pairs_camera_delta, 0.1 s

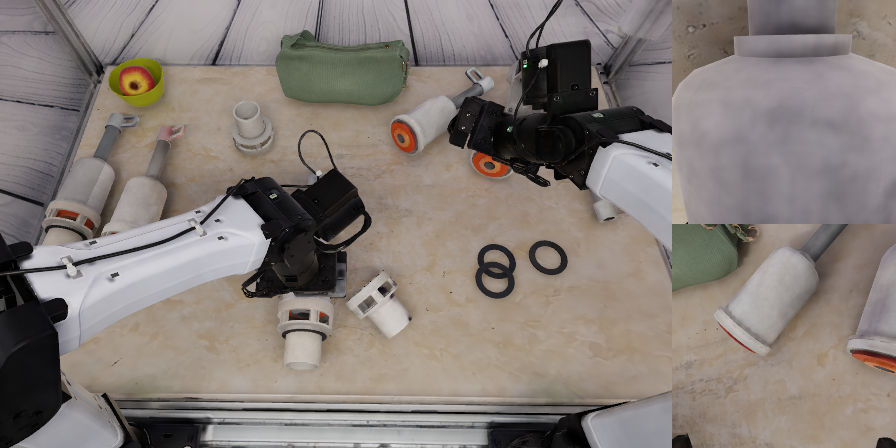R 220 -134 657, -17 -20 96, 93 29 22, 85. L -44 94 656, 8 41 91, 100 -2 -8, 71. Camera 695, -1 -47 -88

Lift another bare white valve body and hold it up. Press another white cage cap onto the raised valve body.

R: position x=+54 y=-4 z=+46 rotation rx=-13.7 ry=+2.4 rz=+6.9 grip=+1 | L: position x=-11 y=+10 z=+24 rotation rx=+0.3 ry=-3.5 rz=+1.3 grip=-17
